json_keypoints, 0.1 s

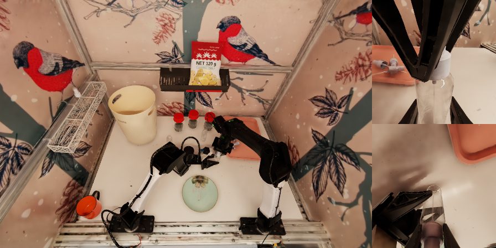R 337 -125 113, 1 5 -100, -41 -91 -5, 25. L 333 -118 46, 5 -100 -5, -100 -5 -1, 36. Camera -153 78 916, 66 -1 -75, 1 -100 3
{"right": {"points": [335.7, -131.8, 232.8, 346.5, -104.7, 114.2, 327.7, -145.9, 111.7]}, "left": {"points": [326.6, 1.6, 51.9, 305.4, -119.6, 46.0, 360.9, -116.6, 46.4]}}

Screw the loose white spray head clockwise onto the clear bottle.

{"right": {"points": [336.2, -132.0, 232.8, 344.3, -109.4, 113.9, 331.8, -141.4, 112.0]}, "left": {"points": [324.7, 2.4, 51.3, 315.9, -118.2, 44.1, 349.7, -115.9, 43.8]}}
